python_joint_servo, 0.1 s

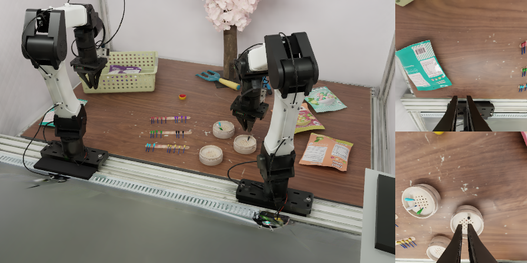R joints 31 82 49 -47 3 39, 232 -177 65, 17 5 -98, -15 -99 -7, 11. L joints 10 75 61 -74 1 11, 212 343 141, 4 0 -100, -1 -100 0, 15. Camera -916 -390 828, 79 26 -56, 31 -95 0
right.servo_j([0.536, 1.428, 0.855, -0.823, 0.049, 0.683])
right.gripper.move(0.011)
left.servo_j([0.175, 1.305, 1.073, -1.290, 0.009, 0.187])
left.gripper.move(0.015)

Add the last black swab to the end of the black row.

right.servo_j([0.533, 1.444, 0.857, -0.815, 0.062, 0.678])
left.gripper.move(0.016)
